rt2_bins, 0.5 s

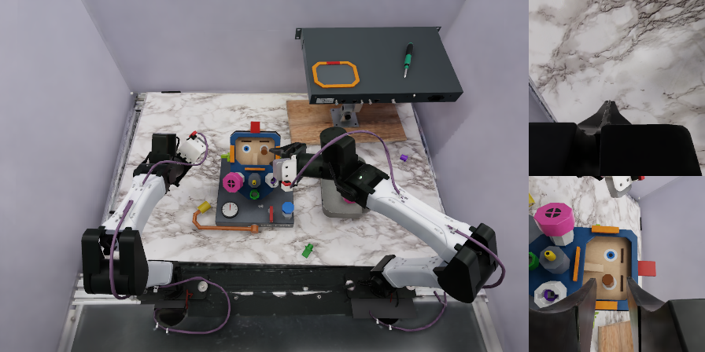R 274 9 281, 29 91 -29, 65 3 76, 31. L 333 313 112, 63 -3 -78, -52 -76 -39, 0. Camera -164 42 956, 49 -1 -87, -1 -100 1

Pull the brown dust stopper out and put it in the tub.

0 145 140 118 88 115 73 164 128 128 128 128 128 128 255
